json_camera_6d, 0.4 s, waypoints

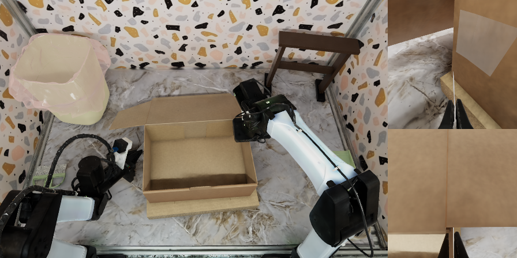R 165 19 803, -1 25 97, 100 -6 2, 4. L -188 79 848, 56 -52 65, 82 49 -31, 2. Camera 850, 0 -48 -87
{"right": {"position": [0.165, 0.019, 0.803], "rotation": [-0.067, -0.967, 0.247, 0.998, -0.063, 0.022], "gripper": 0.004}, "left": {"position": [-0.188, 0.079, 0.848], "rotation": [0.152, -0.702, -0.696, 0.816, 0.486, -0.312], "gripper": 0.002}}

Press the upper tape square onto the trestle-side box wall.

{"right": {"position": [0.165, 0.019, 0.803], "rotation": [-0.067, -0.966, 0.248, 0.998, -0.063, 0.022], "gripper": 0.000}, "left": {"position": [-0.169, 0.071, 0.839], "rotation": [0.143, -0.675, -0.724, 0.830, 0.480, -0.284], "gripper": 0.000}}
